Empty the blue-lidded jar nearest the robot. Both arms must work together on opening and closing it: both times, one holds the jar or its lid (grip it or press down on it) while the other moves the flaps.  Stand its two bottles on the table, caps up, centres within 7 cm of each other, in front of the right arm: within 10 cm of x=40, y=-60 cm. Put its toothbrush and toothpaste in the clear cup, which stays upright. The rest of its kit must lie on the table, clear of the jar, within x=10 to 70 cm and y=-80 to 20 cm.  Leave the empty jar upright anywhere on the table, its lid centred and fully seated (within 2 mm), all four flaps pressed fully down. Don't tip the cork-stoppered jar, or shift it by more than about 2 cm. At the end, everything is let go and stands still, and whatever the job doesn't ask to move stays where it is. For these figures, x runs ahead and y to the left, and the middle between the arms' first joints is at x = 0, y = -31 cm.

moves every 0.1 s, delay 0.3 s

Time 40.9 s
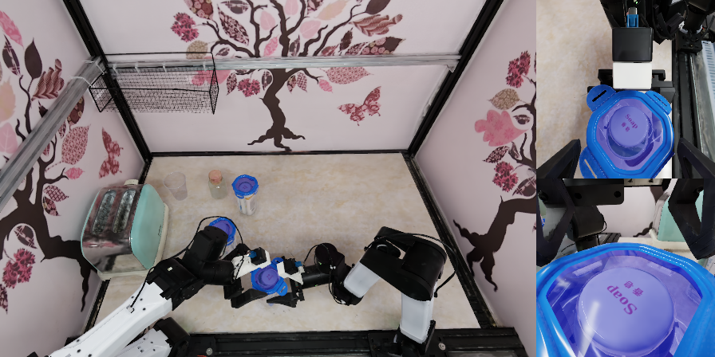C550 R496696317403515481481501598076 L496679316576563516520500402090

hold
hold
hold
hold
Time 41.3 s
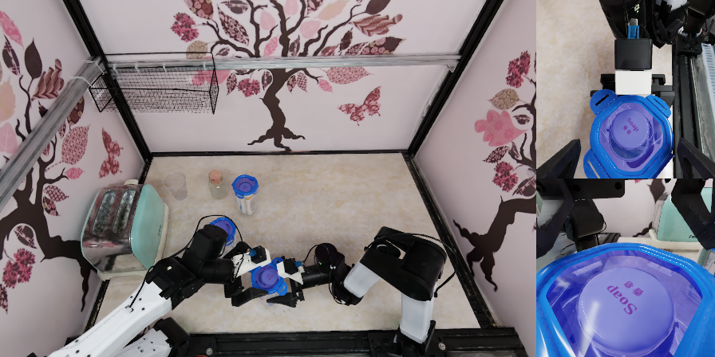C550 R496696317403515482482501598076 L496677316577562516520501402090

hold
hold
L499503500
L499505500500501501500
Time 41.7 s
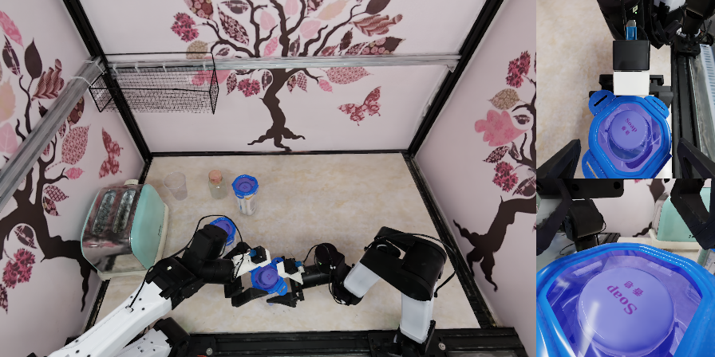C550 R496696317403515482482501598076 L496677316577561516519501402090

L500507500499501502500
L501510500498501503500
L503510500498502504500
L506509501498503504500
L508506501498503503500
L509503503498503503500
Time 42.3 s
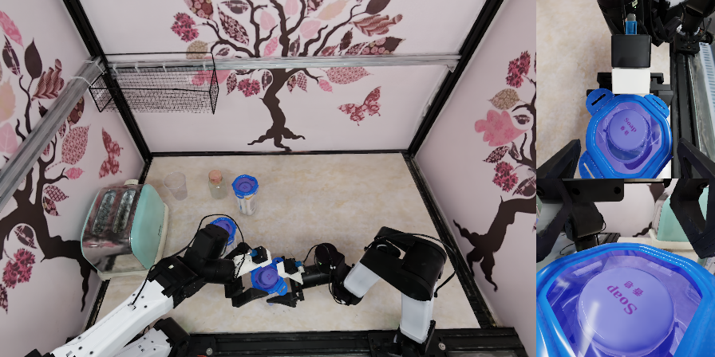C550 R496696317403515482482501598076 L497679316577563514519499402090

L509502502499503503500
L510501502499503502500
L507501502
L504501502
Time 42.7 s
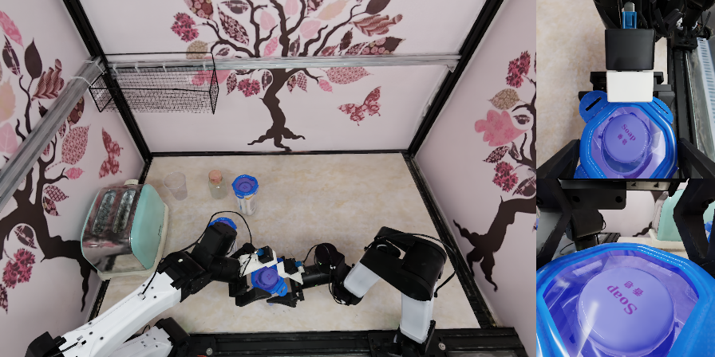C550 R496696317403515482482501598076 L499681316575566509516495401090

L502500502
L502499502
L502499503501500500487
L501499503501500500487
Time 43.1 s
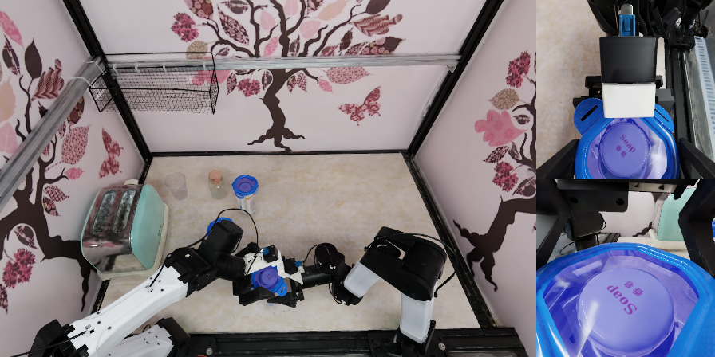C550 R496696317403515482482501598076 L501681316574567506514494401090

L501499502501500501492
L501499501501500500492
L501499501501500500492
hold
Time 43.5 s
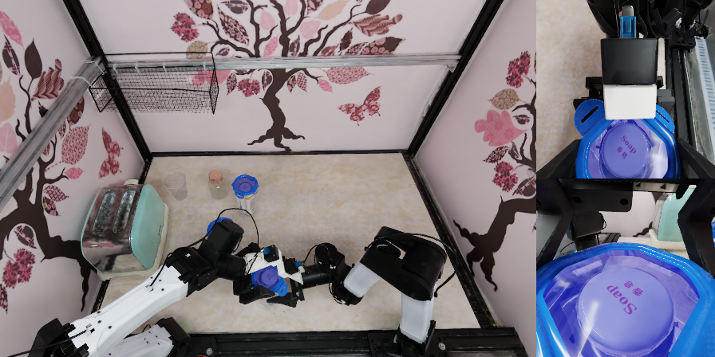C550 R496696317403515482481500598076 L501681316574567506513494401086

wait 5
L501497501
L501495501501499498490
L501493501
L501491500501500497490
L500490500502499497490
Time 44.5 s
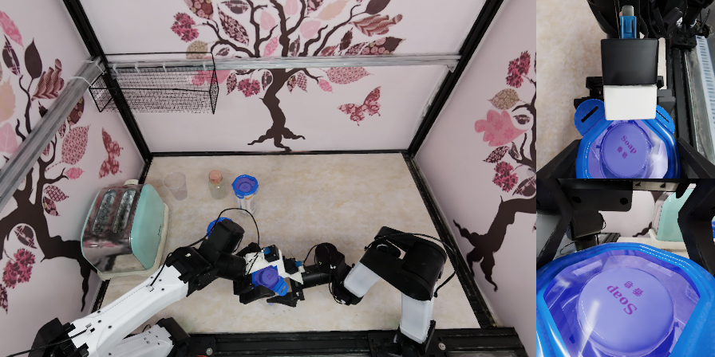C550 R496696317403515482482500598076 L501681317573568506514495401086

L500490500502499497490
L498490499502499496490
L497490499501498496490
R500502499 L493489499502496495490
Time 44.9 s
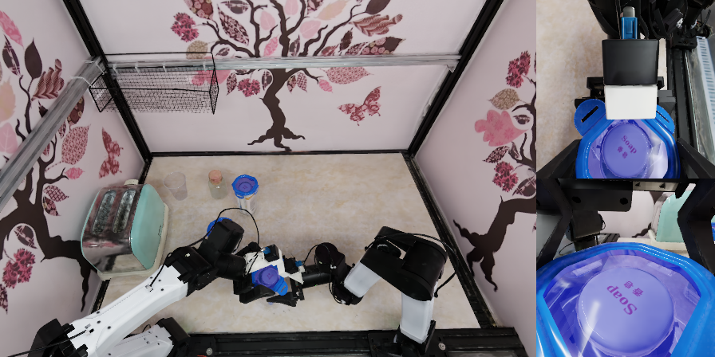C550 R496695317403514482482500598076 L501680317574567507514495401086

R500502499 L490489498501495494490
R500502499 L484488496502493492490
R500503499 L480488496503491491490
R500504499 L475486494505489488490
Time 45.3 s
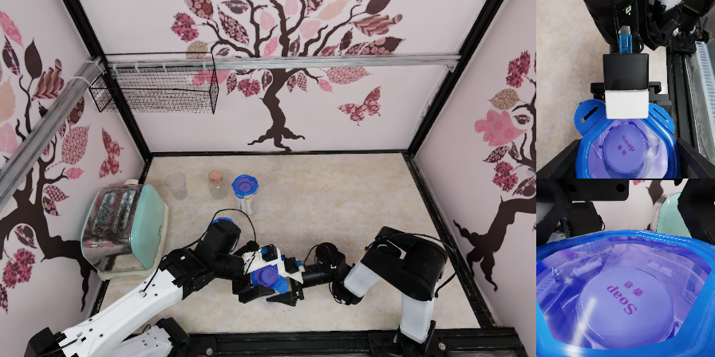C550 R496695318403514483482499598076 L501677317576564510514499401086

R500503499 L473486493506488487490
R500503499 L475490494506489488490
L478493495505490489490
L485498497502493492490
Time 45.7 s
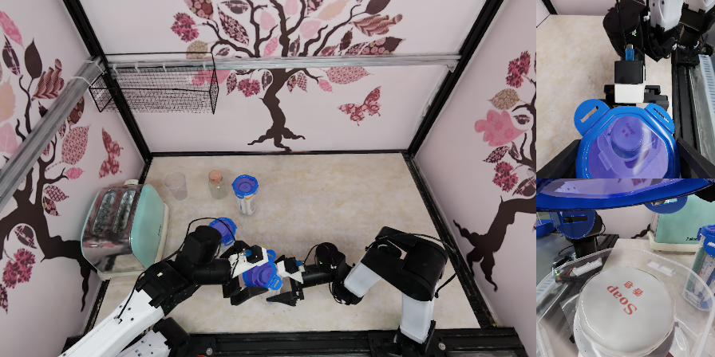C550 R496695318403514483482499598076 L495670316581554523523507403086

L489505499499494495490
L494507499497497497490
L497509500496498499490
L498510501496498499490
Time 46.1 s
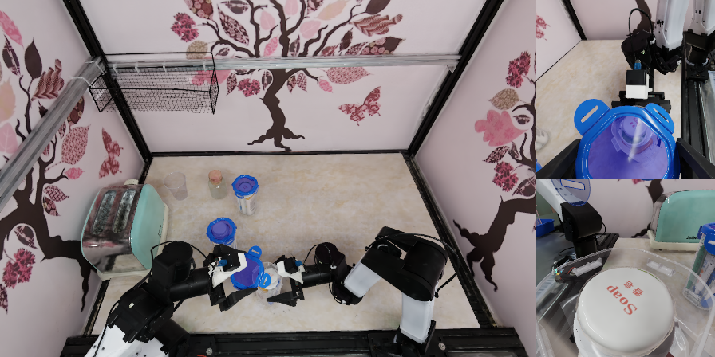C550 R496695318403514483482500598076 L489663314584540536533515407086

L498510501496498500490
L498510501496499500490
L498510501496499500490
L498509500497499500490
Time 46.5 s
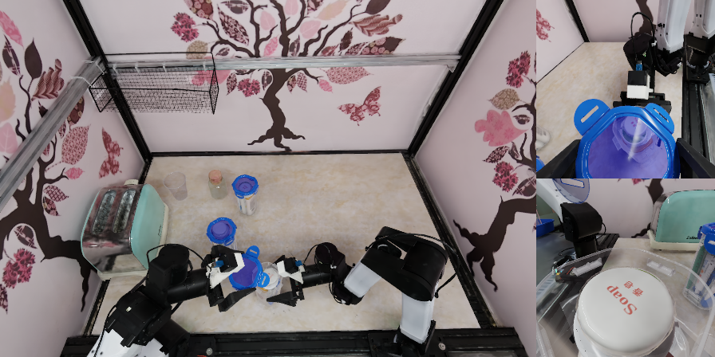C550 R496695318403514483482500598076 L488663313585538537534514407086

L499506499
hold
hold
hold
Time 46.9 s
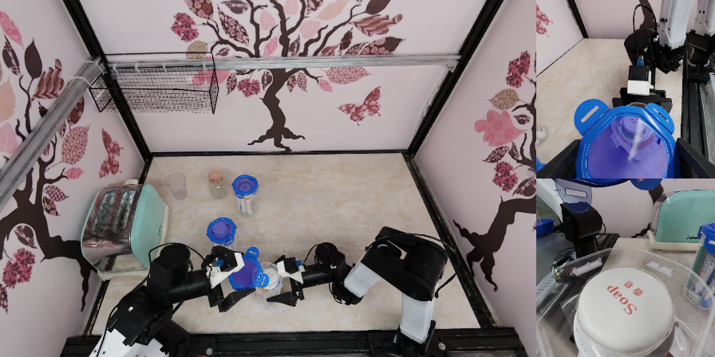C550 R496695318403514482482500598076 L488665314584539537535512407086

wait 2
R505496516498515500490
R511493531497530500490
R523495533494541498490
R531492531494545498490
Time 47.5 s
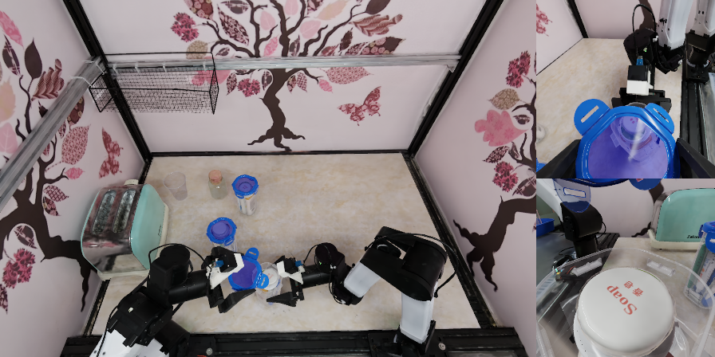C550 R496696318403515483483501599076 L488665313584539537535511407086

R537497527491546496490
R539503525488546494490
R540506524484545493490
R542509523481544492490
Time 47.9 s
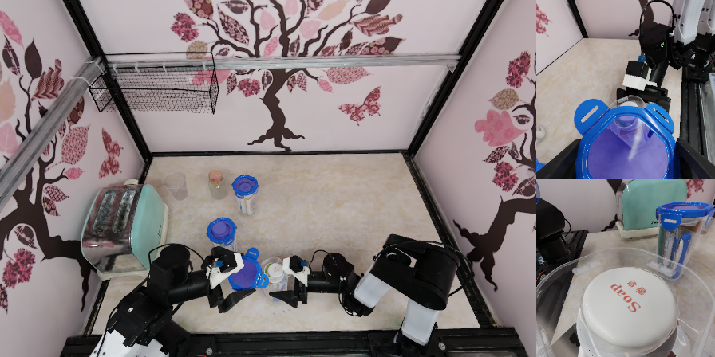C550 R502697322403521513515507599076 L488665314584539537535511407086

R543512520478541492490
R544516515476539491490
R541518510472534490490
R536516507470530490490
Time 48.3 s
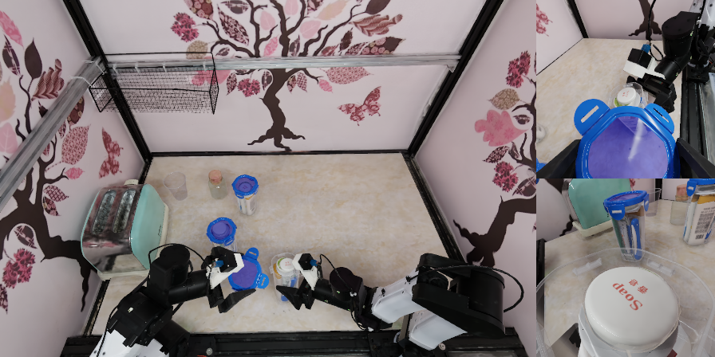C550 R511696325415530543550518585076 L488665314584539537535511407086

R532512508467527491490
R531510507466524492490
R527507508465521493490
R522504507464518495490
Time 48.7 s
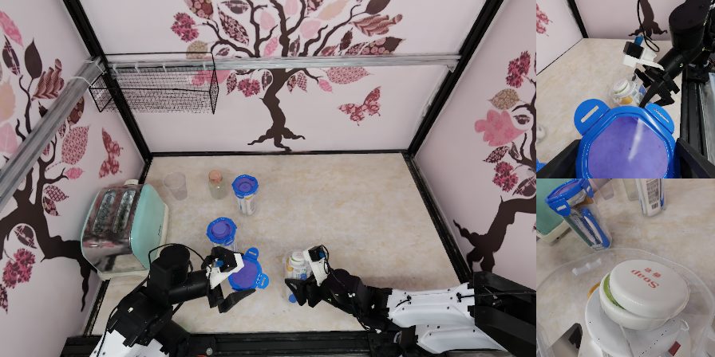C550 R519698327431548555572534561076 L488665314584539537535511407086

R514505505464512498490
R509508503463507501490
R511517503463503502490
R512521503462501504490
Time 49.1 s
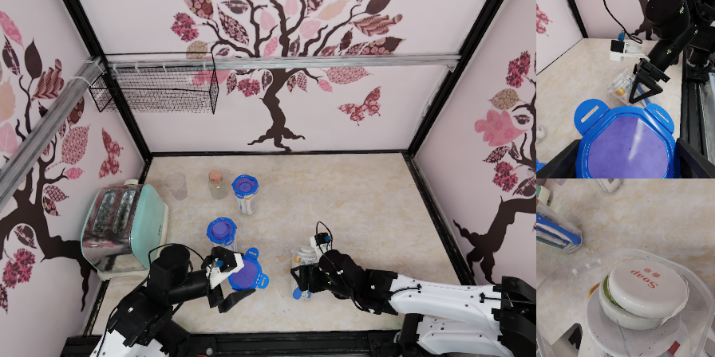C550 R524697331444568548583546531076 L488665314584539537535511407086

R511520503464500505490
R508517503465499506490
R504510501468498507490
R503506499470497507490
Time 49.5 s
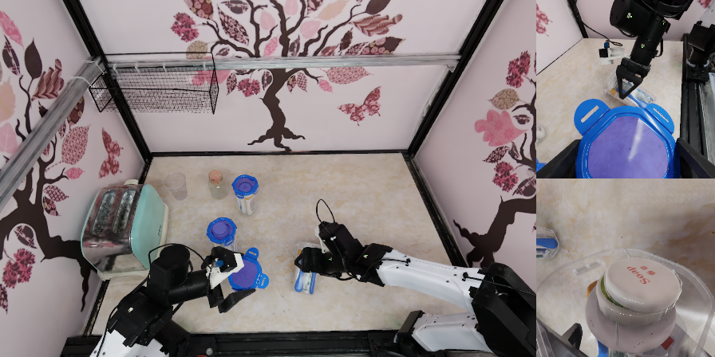C550 R528703336447581527584554505076 L488665314584539537535511407086

R503500496472497507490
R504497493472497507490
R504492491473497507490
R503489490474497507490
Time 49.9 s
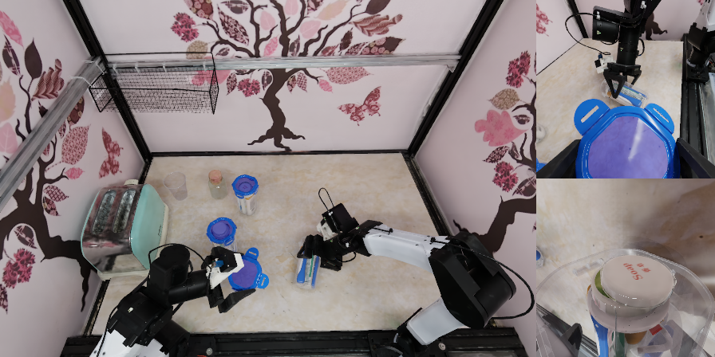C550 R530709342444583504582556485076 L488665314584539537535511407086

R504489489476498506490
R504489489476498506490
R504489485478499505490
R503489482479499505490
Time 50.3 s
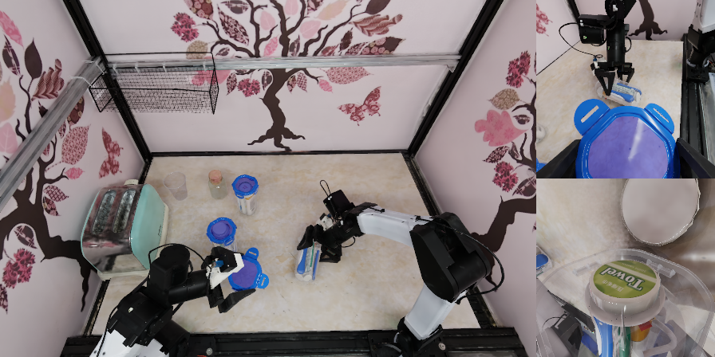C550 R530708346440579489578556474076 L488665314584539537535511407086

R503490479479499505490
R503489480479499505490
R502490482480500505490
R502490483481501505490
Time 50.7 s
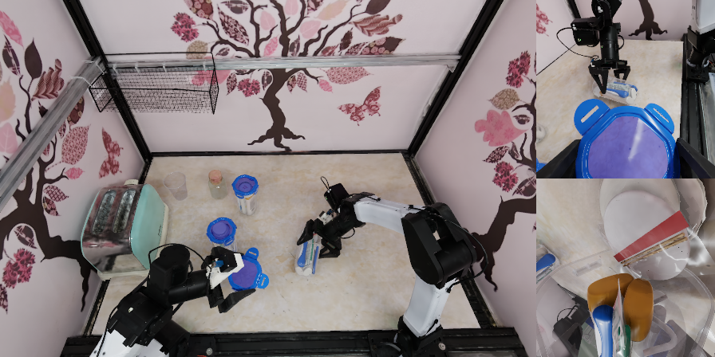C550 R529706348437575480576556468076 L488665314584539537535511407086

R500490476481501504490
R499490471482501504490
R498490465482501503490
R498490461482501503490
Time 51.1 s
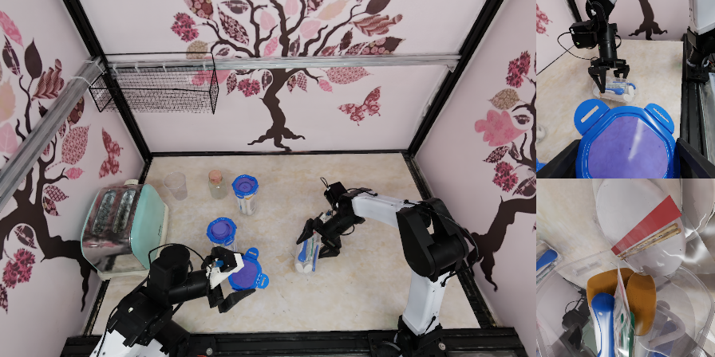C550 R529705348435571473575555463076 L488665314584539537535511407086

R497491457482501503490
R497490457484501502490
R497490456485501501490
R497490456487502500490
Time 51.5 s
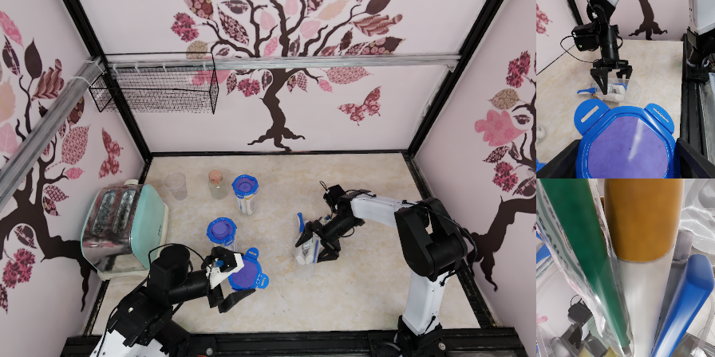C550 R527705343432566468573554458076 L488665314584539537535511407086

R496490454487502500490
R496489453487502501490
R496489454487502501490
R497489455487502500490
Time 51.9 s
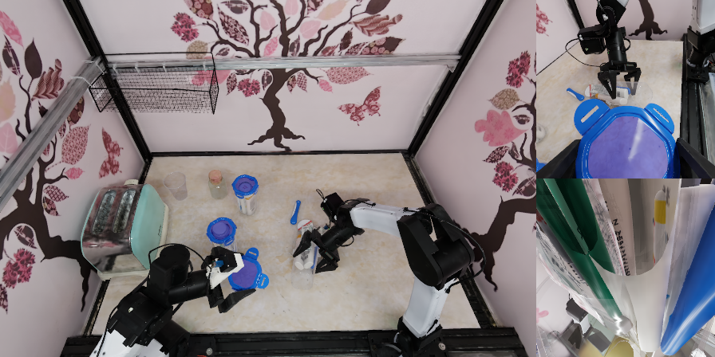C550 R525704334431564465572553455076 L488665314584539537535511407086

R500487455487501499490
R502486455487500499490
R503482462489500499490
R503479469491500500490
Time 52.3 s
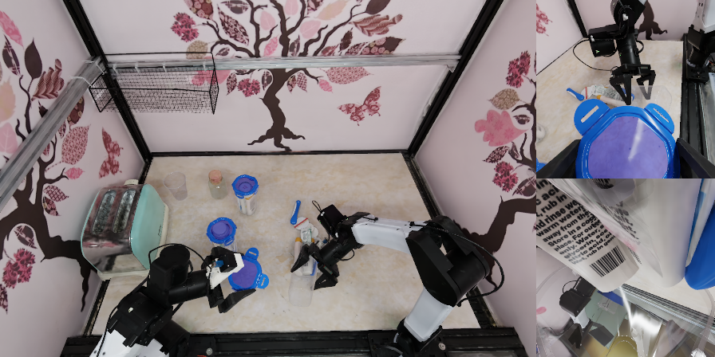C550 R523703322432561461572550452076 L488665314584539537535511407086

R504483478493500500490
R507490483493500499490
R509497485492500497490
R510500485491500496490
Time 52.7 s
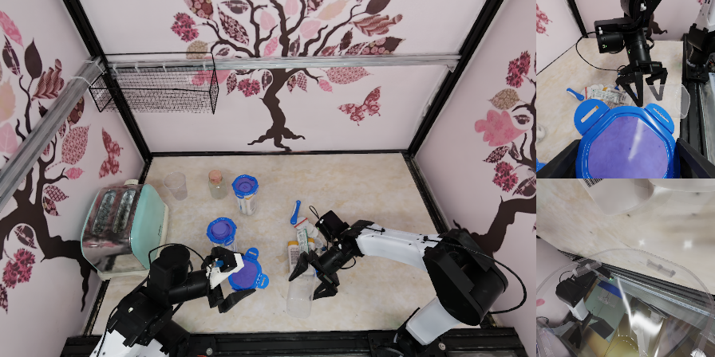C550 R521697315430559459571550451076 L488665314584539537535511407086

R510500485492500497490
R510500485492500497490
R509500486492500497490
R507499489494500497490
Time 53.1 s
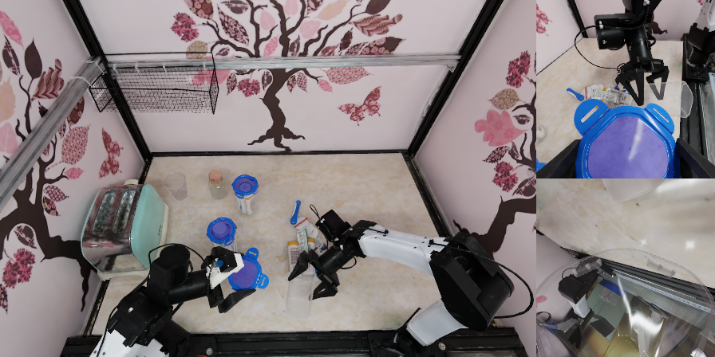C550 R520696314430558459571551451076 L488665314584539537535511407086

R505499493496500498490
R503500496
R502500498
hold
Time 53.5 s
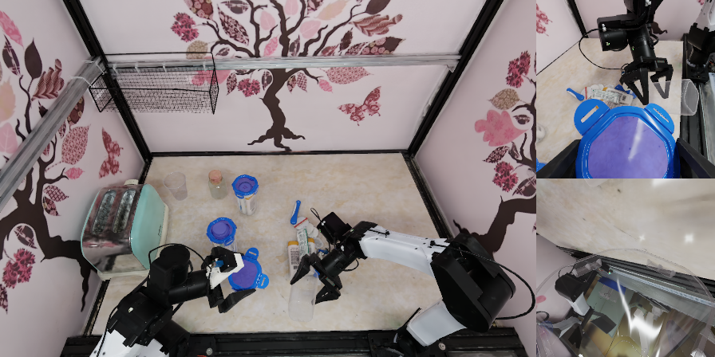C550 R522696311431557456572547449076 L488665314584539537535511407086

hold
hold
hold
R494498507512497505490
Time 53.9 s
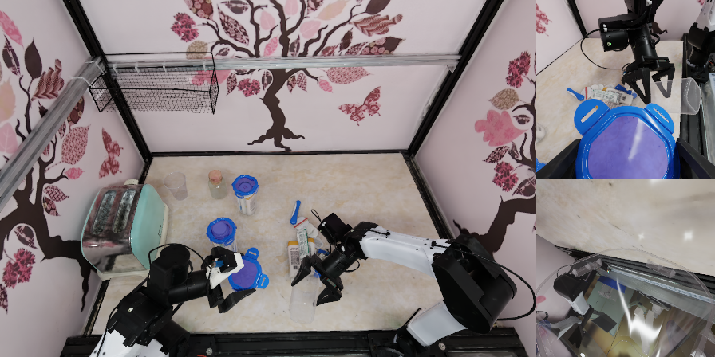C550 R523696310431557455572546448076 L488665314584539537535511407086

R489496513523494510490
R484491514533490514490
R481489514540488516490
R480488514543488517490
R480488515545488518490
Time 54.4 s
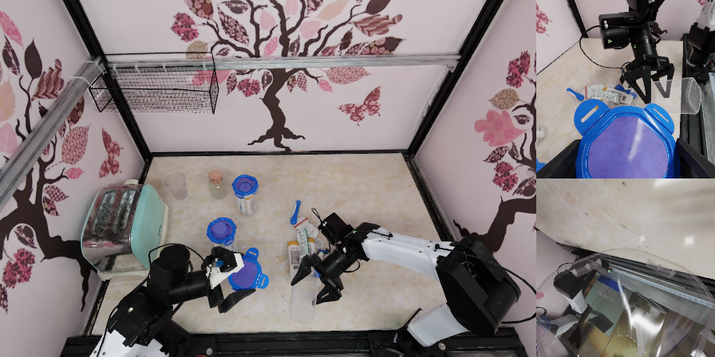C550 R522694311430557458571554454076 L488665314584539537535511407086

R478488517546489519490
R477487519547489519490
R476486519547489520490
R475485520548489521490
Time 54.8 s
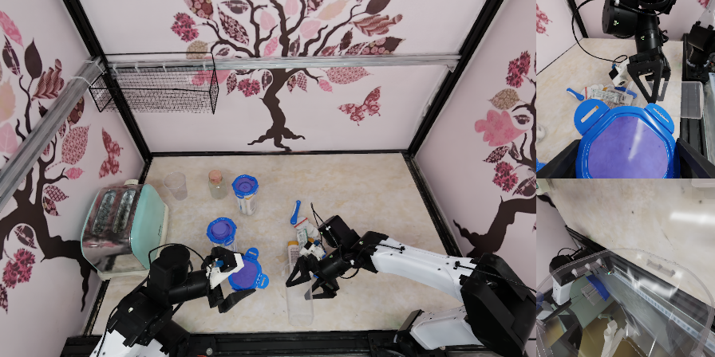C550 R517691311424557469563576487076 L488665314584539537535511407086

R475484519549489522490
R474483519549489523490
R474481518550489524490
R474480518550490525490
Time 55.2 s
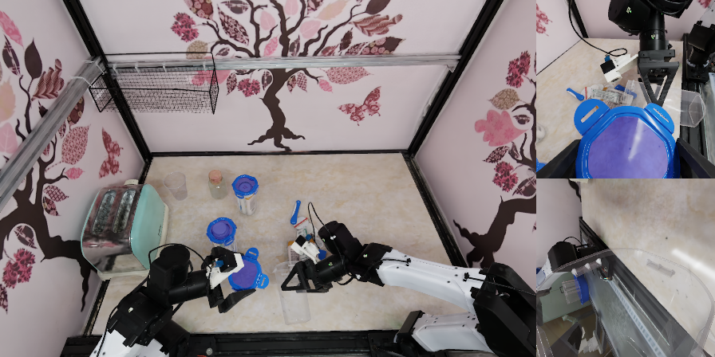C550 R513689313418553479548584525076 L488665314584539537535511407086

R474481517551490526490
R475484516550490525490
R476485515550490525490
R476484514550490526490
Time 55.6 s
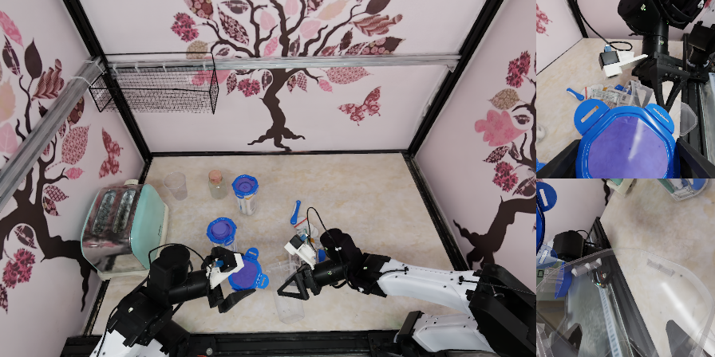C550 R508688314411543486526575561076 L488665314584539537535511407086

R478487512548490525490
R479491509545490523490
R482493506540491521490
R483494505535492519490
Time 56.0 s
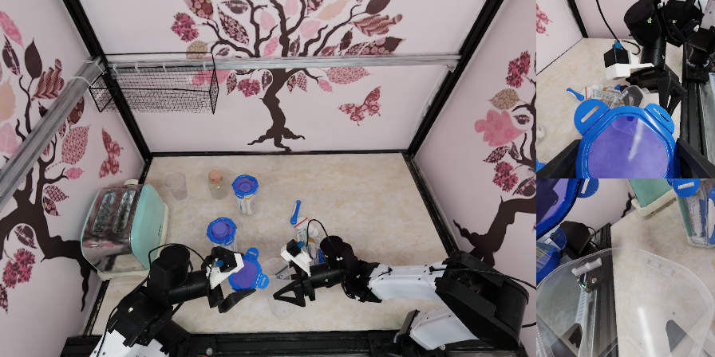C550 R503690315406531488505549587076 L488665314584539537535511407086

R486494505529494516490
R488494505524495514490
R489490505519497512490
R490489506516498511490
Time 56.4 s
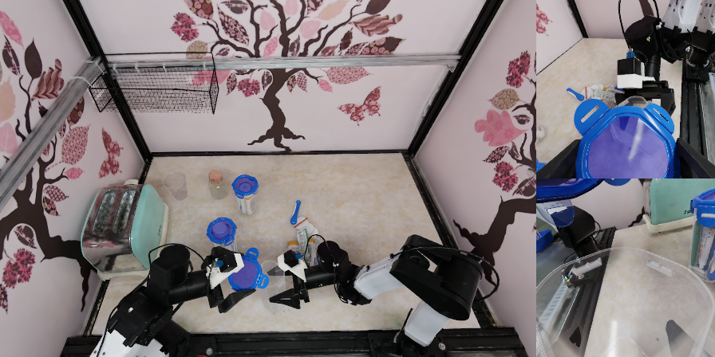C550 R499694316404522486490521597076 L488665314584539537535511407086

R491490506512499510490
R491494506510500508490
R492498507507501506490 L502496499502502499490
R493499507506501505490 L504493497505505498490
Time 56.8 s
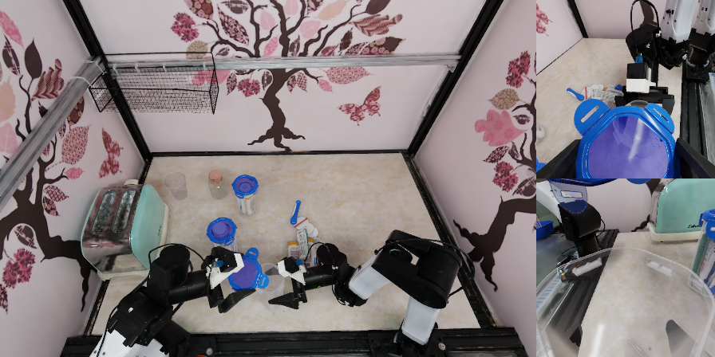C550 R498695316403518484485507599076 L488665314584539537535511407086

R493500506505501505490 L509500499505509500490
R493500506505502505490 L513508502504512502490
R494500506504502504490 L515518506499512505490
R495500506503502503490 L514524508496511506490
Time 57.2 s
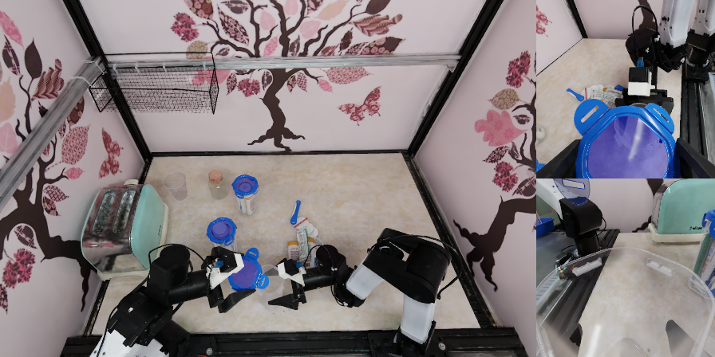C550 R497697316403517483483505598076 L488665313585539536534512407086

R495500506503502502490 L510514505498508503490
R495500506503502502490 L506503502502506500490
R495500506503502502490 L504495499504504498490
R495500506503502502490 L504493498503504497490
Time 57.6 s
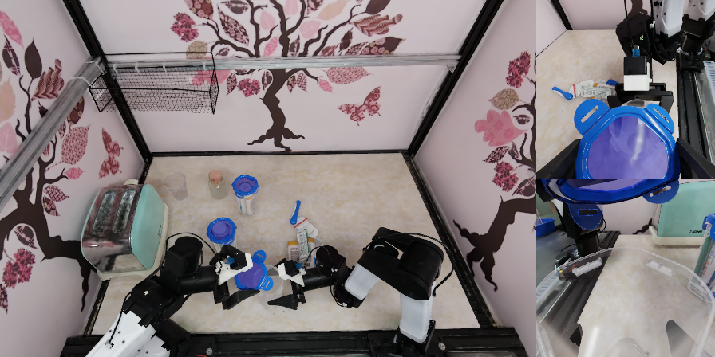C550 R497697316403516483483503598076 L491671315585545528526510404086

R496500506502503502490 L504494498502503498490
R497499504502503501490 L503495498502503498490
R498499503 L503495499502502498490
R499499503 L502496499
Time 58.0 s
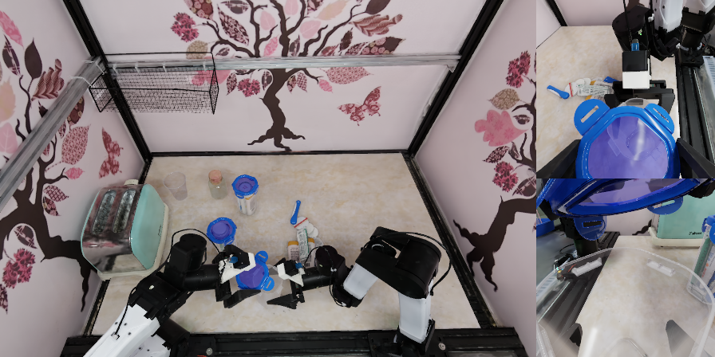C550 R496697317403515483483502598076 L492673316585547525523510403086

R500499502 L501498500
hold
hold
hold
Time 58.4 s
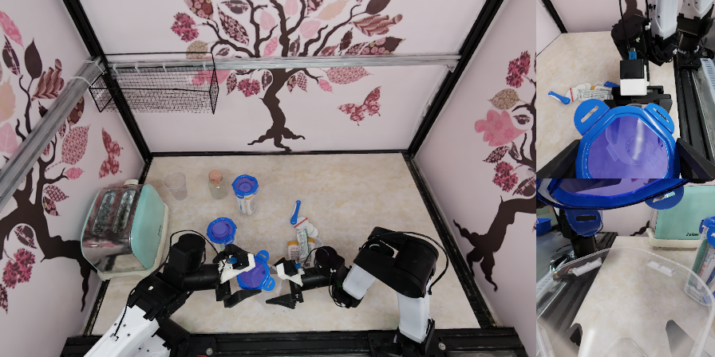C550 R496698317402514484484500599076 L492672316586545524521512403086

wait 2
L506506501495502503490
L511512502491504506490
L515515502489505507490
L517511501490506507490
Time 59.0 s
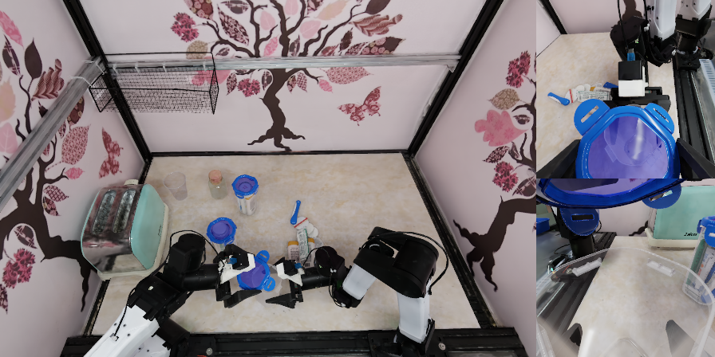C550 R496698317402514485485500599076 L492672316586545524520512403086

L514506500493505505490
L512502501495504503490
L509501501497503503490
L507502500497502502490
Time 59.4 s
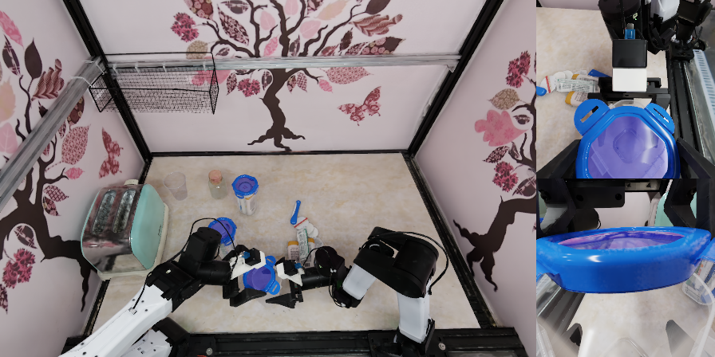C550 R496698317402514485485500599076 L496680316583555512515498401086

L505500500
L503500500499501501490
L504500499498501502490
L505501499497502502490
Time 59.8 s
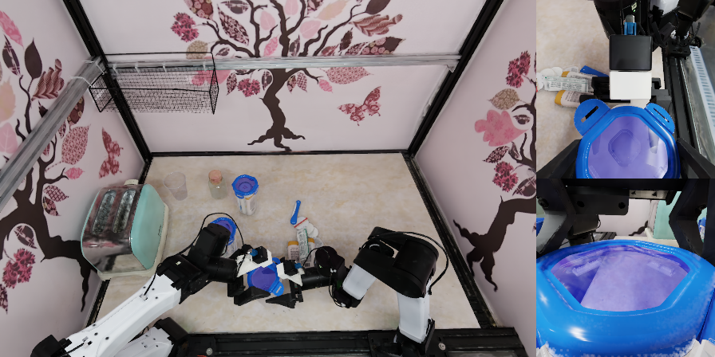C550 R496698317402514485485500599076 L499682316581558507512494401086

L506501499497502502490
L506502499497502503490
L504505497497502505490
L502508496496502506490
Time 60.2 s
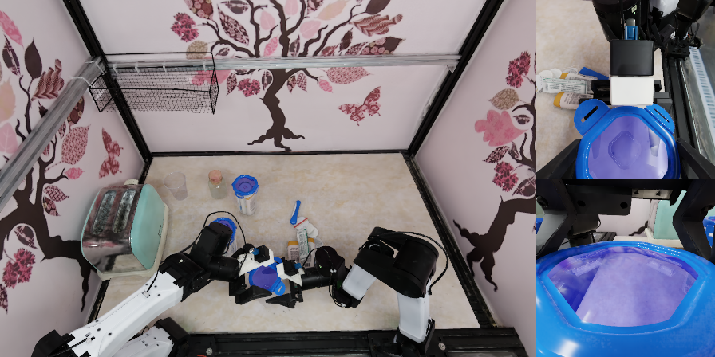C550 R496698317402514485485500599076 L500682317581558506511493401086

L500509497497501509490
L499510497498502511490
L499509497498502512490
L499507497499502511490
